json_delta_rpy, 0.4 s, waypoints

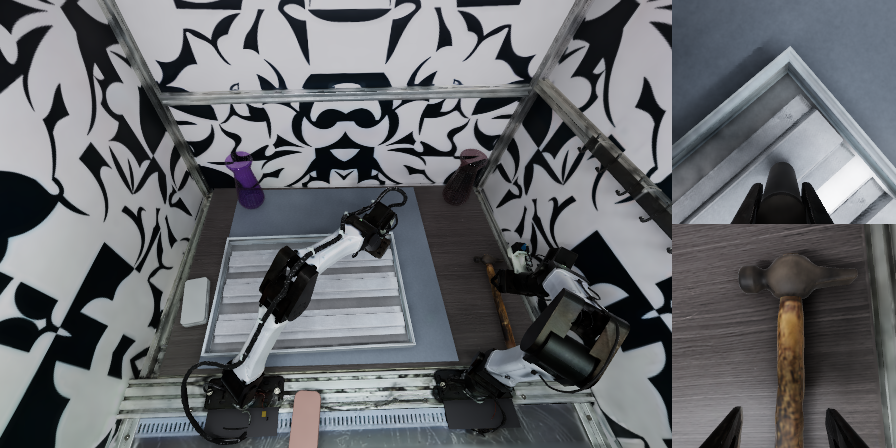R 267 -463 64, 44 5 -89, -10 -99 -10, 52. L 405 -81 72, 36 -30 -89, -64 -77 0, 23. Camera -101 72 880, 60 -2 -80, -3 -100 0

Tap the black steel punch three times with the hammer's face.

{"right": {"position": {"x": 0.4, "y": 0.1, "z": 0.1}, "rotation": {"roll": 0.2, "pitch": 0.2, "yaw": 0.2}}, "left": {"position": {"x": -0.7, "y": -11.7, "z": -7.0}, "rotation": {"roll": -1.0, "pitch": -1.6, "yaw": -4.5}, "grip": 0.10}}
